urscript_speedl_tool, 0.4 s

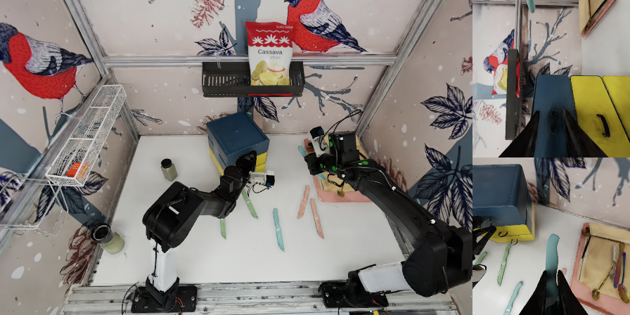R 265 649 534, -27 65 71, 93 0 36, 17. L 71 691 576, 46 2 89, -1 100 -2, 33. Camera 883, 0 77 64, 100 -1 0

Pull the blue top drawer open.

speedl(in_tool([0.000, 0.000, 0.000, 0.00, 0.00, 0.00]), a=5) # right
rq_move(255) # right
speedl(in_tool([0.001, 0.000, -0.001, 0.00, -0.02, 0.01]), a=5) # left
rq_move(208) # left
